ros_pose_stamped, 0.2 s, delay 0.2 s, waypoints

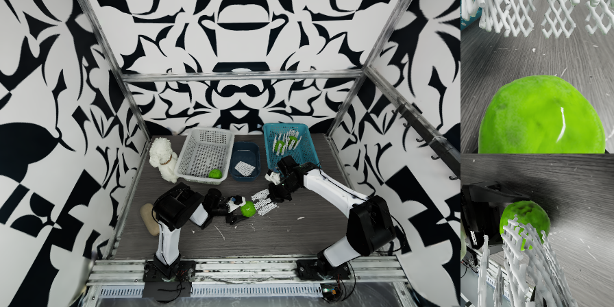R 242 -98 122, -9 54 -84, 11 -83 -55, 0. L 241 -5 25, 12 -93 -34, -99 -13 1, 66. Camera -127 63 907, 63 0 -78, -1 -100 0
right_pose: {position: {x: 0.2417, y: -0.0983, z: 0.1215}, orientation: {x: -0.956, y: -0.067, z: 0.030, w: 0.284}}
right_gripper: {position: 0.0000}
left_pose: {position: {x: 0.2412, y: -0.0051, z: 0.0249}, orientation: {x: 0.617, y: -0.540, z: 0.428, w: 0.381}}
left_gripper: {position: 0.0656}

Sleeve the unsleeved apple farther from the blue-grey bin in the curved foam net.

right_pose: {position: {x: 0.2424, y: -0.0964, z: 0.1203}, orientation: {x: -0.957, y: -0.065, z: 0.024, w: 0.282}}
left_pose: {position: {x: 0.2411, y: -0.0051, z: 0.0249}, orientation: {x: 0.618, y: -0.537, z: 0.431, w: 0.379}}
left_gripper: {position: 0.0593}
